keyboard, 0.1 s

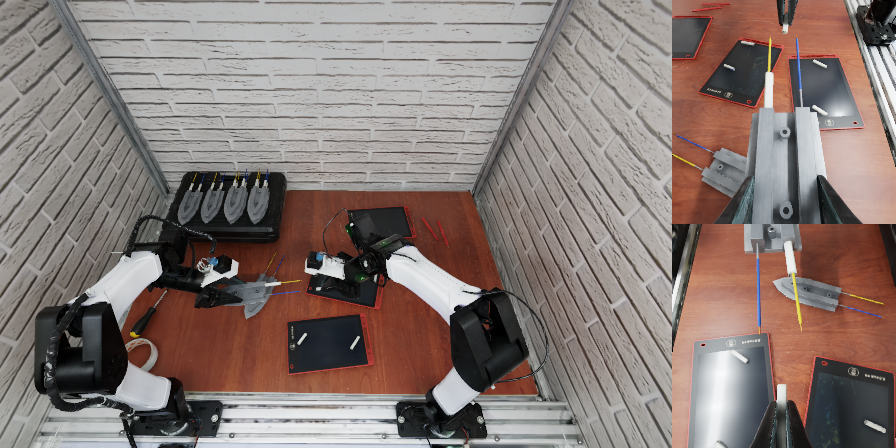R -20 751 404, -67 74 1, 2 0 100, 5. L -240 755 392, 82 58 5, 7 -2 -100, 42. Camera 910, 1 78 63, 100 -1 0

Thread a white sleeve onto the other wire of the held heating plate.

R> a2 r1 s1 x5 L> x42
